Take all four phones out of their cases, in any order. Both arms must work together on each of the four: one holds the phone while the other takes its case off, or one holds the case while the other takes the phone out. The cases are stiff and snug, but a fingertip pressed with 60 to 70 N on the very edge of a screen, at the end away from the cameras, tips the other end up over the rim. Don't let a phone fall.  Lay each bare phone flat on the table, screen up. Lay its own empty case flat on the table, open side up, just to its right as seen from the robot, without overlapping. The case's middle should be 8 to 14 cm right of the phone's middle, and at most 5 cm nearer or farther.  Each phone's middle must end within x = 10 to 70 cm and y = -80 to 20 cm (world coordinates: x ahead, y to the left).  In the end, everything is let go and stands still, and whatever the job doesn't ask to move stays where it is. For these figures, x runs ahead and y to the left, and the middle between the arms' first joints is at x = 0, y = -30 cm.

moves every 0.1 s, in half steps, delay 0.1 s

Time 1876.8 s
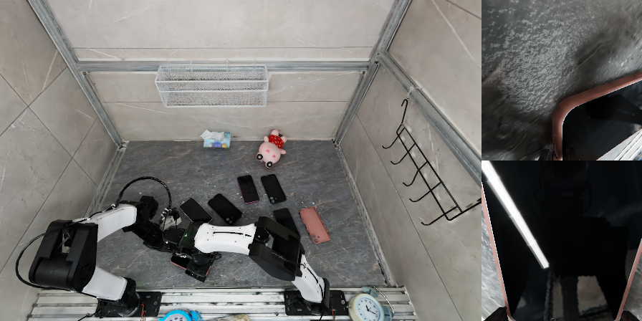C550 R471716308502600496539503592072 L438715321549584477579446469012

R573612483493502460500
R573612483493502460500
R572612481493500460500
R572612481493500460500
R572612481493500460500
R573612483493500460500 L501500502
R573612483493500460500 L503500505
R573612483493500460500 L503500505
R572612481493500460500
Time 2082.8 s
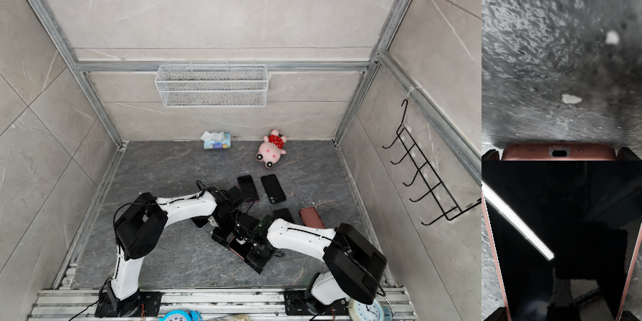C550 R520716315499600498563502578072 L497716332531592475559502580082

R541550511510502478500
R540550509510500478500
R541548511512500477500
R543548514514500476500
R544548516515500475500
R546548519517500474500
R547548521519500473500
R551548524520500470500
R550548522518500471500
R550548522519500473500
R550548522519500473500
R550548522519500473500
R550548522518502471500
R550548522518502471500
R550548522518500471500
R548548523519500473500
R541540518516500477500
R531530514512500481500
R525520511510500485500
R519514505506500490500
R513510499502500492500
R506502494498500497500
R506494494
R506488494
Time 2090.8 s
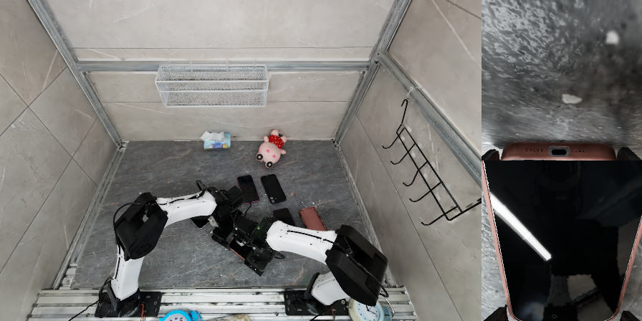C550 R521714314503600502561497579072 L497716332531592475559502580082

R502510499
R504512495
R504516495
R506520494496500498500
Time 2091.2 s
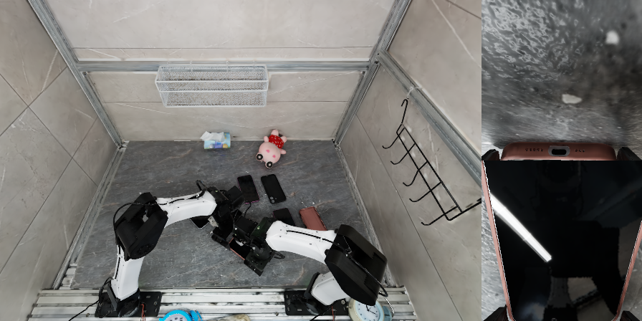C550 R520715314503600502561497579072 L497716332531592475559502580082

R507524491
R505522493
R508522493
R508522493
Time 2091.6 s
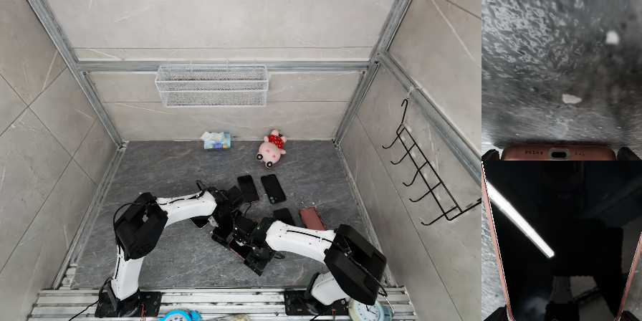C550 R520715314503600501561498579072 L497716332531592475559502580082

R508522493
R508522493
R508522493
R505522493
R508522493
R511526491497500495500
R514530487496500493500
R515534489496500493500
R517538485495500491500
R521542485494500490500
R523544484494500490500
R523544484494500490500
R521540485495500491500
R520538486495500491500
R518538487496500493500
R520538486495500491500
R520538486495500491500
R518538487495500491500
R520538486495500491500
R521542488498500492500
R523546491499502491500
R521548497501502490500
R521552500503502489500
R521552500503502489500
R521550500503502489500
R521550500503502489500
R521550500503502489500
R521550500503502489500
R521550500503502489500
R521550500503502489500
R521550500503502489500
R516542500502502492500
R513532502503500494500
R510522501502500496500
R507514500
R506508499502500496500
R503502498501500497500
R503494498
R504484500
R503486498
R500488500
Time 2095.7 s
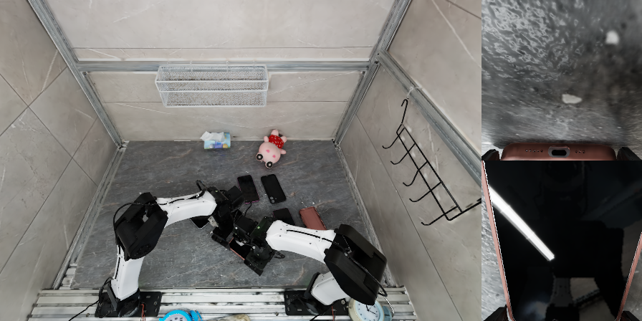C550 R520715314503600501561498579072 L497716332531592475559502580082

R502490499
R500490500
R499490498
R497490499
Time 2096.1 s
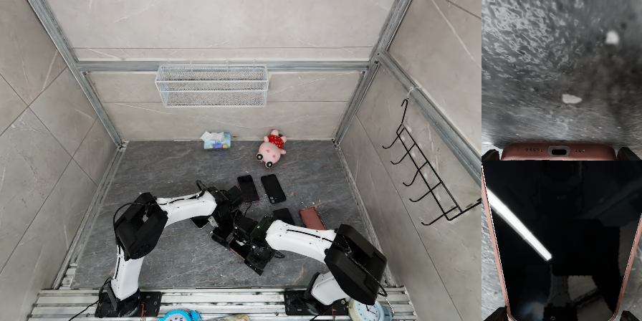C550 R521715314504600501561497579072 L497716332531592475559502580082

R497490499
R498492501
R498496501
hold
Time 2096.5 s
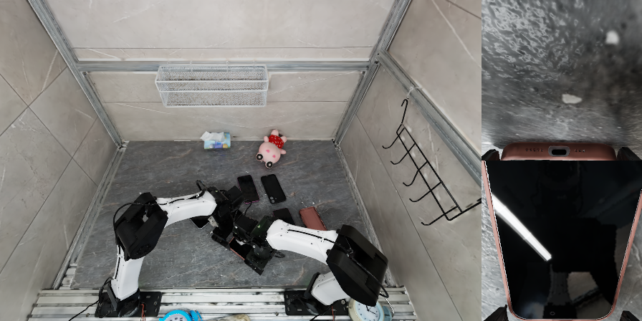C550 R520713314503600501561497579072 L497716332531592475559502580082

hold
R496502498498500504500
R495502496494500506500
R495506496494500506500
R496508498496500505500
R499510498
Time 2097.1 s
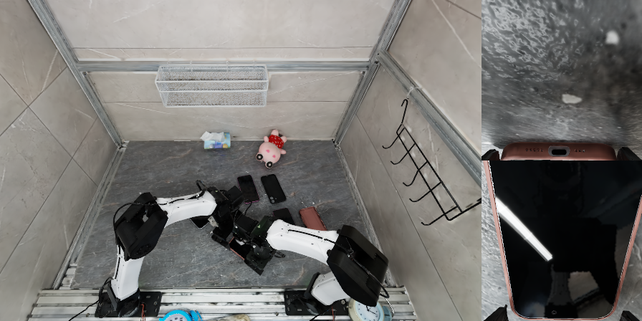C550 R520713314503600501561498579072 L497716332531592475559502580082

R499510498
R501510497
R501510497
R502510496
R502510496
R503510494
R501508495
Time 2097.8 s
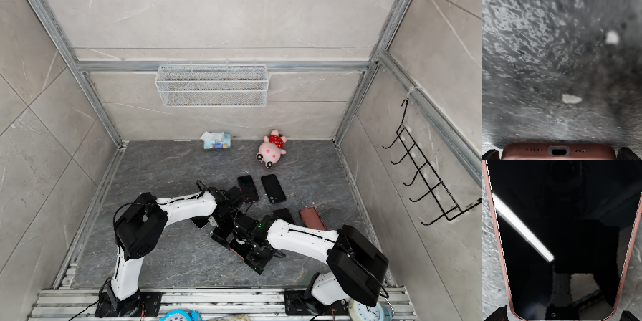C550 R520714314502600500562499579072 L497716332531592475559502580082

R501504497
hold
hold
hold
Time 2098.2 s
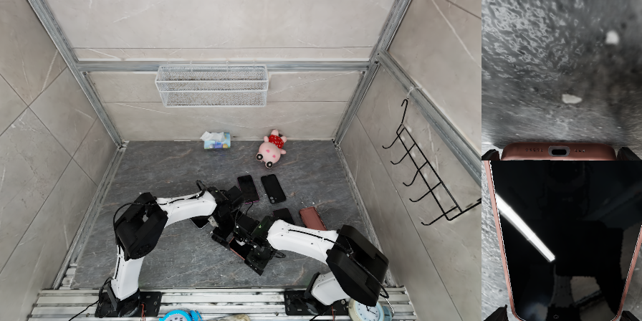C550 R520714314501600499561500579072 L497716332531592475559502580082

hold
hold
R503502501
R503502501
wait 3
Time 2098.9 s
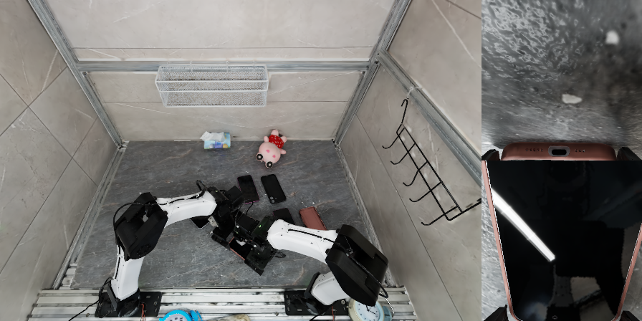C550 R520715314501600499561500579072 L497716332531592475559502580082

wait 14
R501500502
hold
hold
hold
hold
R500504500
R500506500
R502508499
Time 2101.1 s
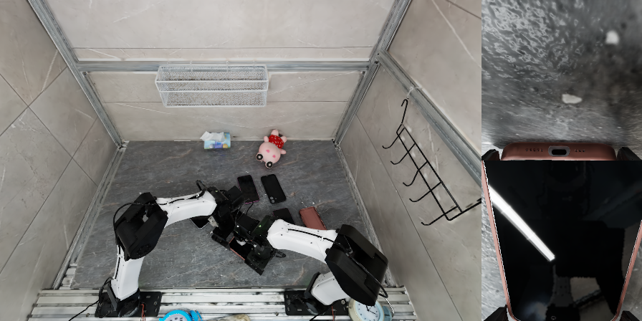C550 R521715314502600499561500579072 L497716332531592475559502580082

R500506500
R502508499
R502512499
R502516496499500498500
R504520495
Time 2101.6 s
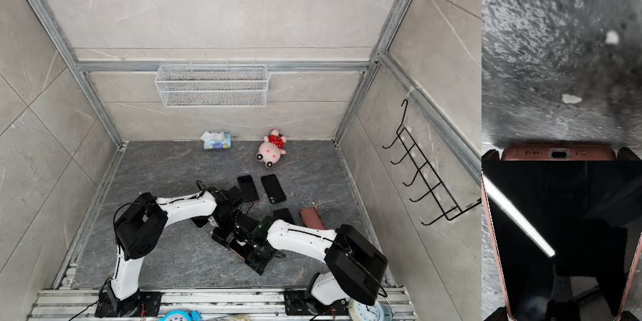C550 R521715314501600499561500579072 L497716332531592475559502580082

R504520495
R504520495
R504520495
R504520495
R504520495
R504520495
R504520495
R504520495
R508524498498500497500
R509528499500500496500
R512532500500500493500
R515536503502502492500
R515534503502502492500
R513534502502502492500
R513532502502502492500
R513532502502502492500
R514530504503500494500
R514530504503500494500
R513532502503502494500
R513532502502502492500
R514536504502502492500
R514540504502502492500
R514542504503502494500
R513544506505502493500
R510540508506502494500
R510540508506502494500
R510540508506502494500
R510540508506502494500
R510540508506502494500
R510540508506500494500
R510540508506500494500
R510540508506502494500
R516550504504502491500
R525562499503502489500
R525572499503502489500
R525580499503502489500
R527584498502502487500
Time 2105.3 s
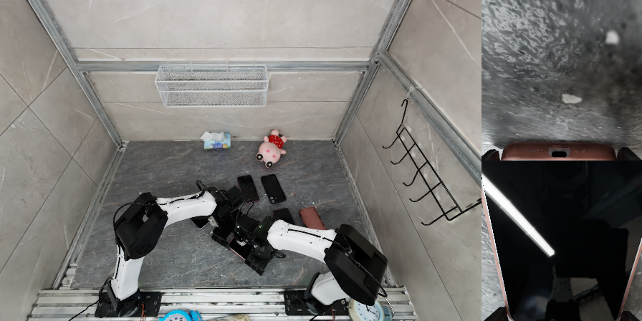C550 R521716314501600499561500579072 L497716332531592475559502580082

R526586497502502487500
R526584497502502487500
R526584497502502487500
R526584497502500487500
R526582497502500487500
R526582497502502487500
R526582497502502487500
R526580497502502487500
R526580497502500487500
R526580497502500487500
R526578497502502487500
R526578497502502487500
R526576497502502487500
R526576497502500487500
R526576497502500487500
R526576497502502487500
R526574497502502487500
R526574497502502487500
R526574497502500487500
R526572497502500487500
R526572497502502487500
R526572497502502487500
R524570498502502487500
R524570498502500487500
R524570498502500487500
R524568498502502487500
R524568498502502487500
R524566498502502487500
R524568498502500487500
R526574497502502487500
R526578497502502487500
R526586497502502487500
R527594496500502488500
R527598496500500488500
R529604494500500488500
R529602494502502487500
R529602494502502487500
R529602494502502487500
R529602494502500487500
R529602494502500487500
R529604494502502487500
R529604494502502487494
R529604494502502487494
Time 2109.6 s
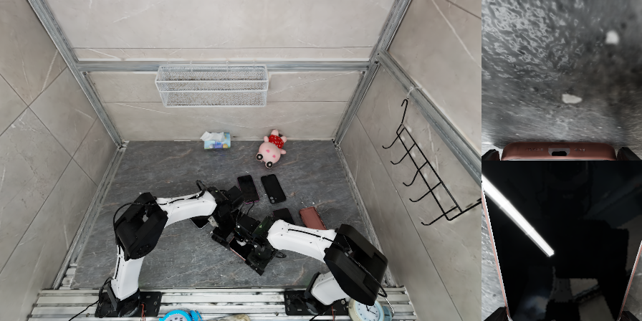C550 R521716314501600498561501579072 L497716332531592475559502580082

R529604494502500487494
R536618490500502484505
R531610493502502487500
R538626489500502484500
